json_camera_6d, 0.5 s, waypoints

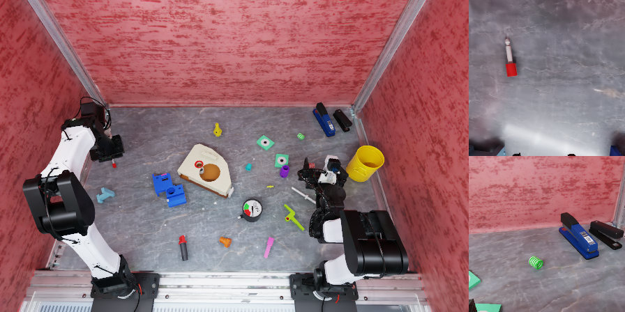R 294 24 897, 11 -80 59, 99 12 -3, 95. L -422 0 938, -8 32 95, 94 -30 18, 31. Camera 924, -1 -52 -85
{"right": {"position": [0.294, 0.024, 0.897], "rotation": [0.043, -0.588, -0.808, 0.993, 0.117, -0.031], "gripper": 0.095}, "left": {"position": [-0.422, 0.000, 0.938], "rotation": [-0.335, -0.901, 0.275, 0.939, -0.296, 0.176], "gripper": 0.031}}

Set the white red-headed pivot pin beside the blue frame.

{"right": {"position": [0.294, 0.024, 0.897], "rotation": [0.043, -0.587, -0.808, 0.993, 0.117, -0.031], "gripper": 0.095}, "left": {"position": [-0.476, 0.019, 1.001], "rotation": [-0.446, -0.834, 0.326, 0.893, -0.388, 0.230], "gripper": 0.029}}
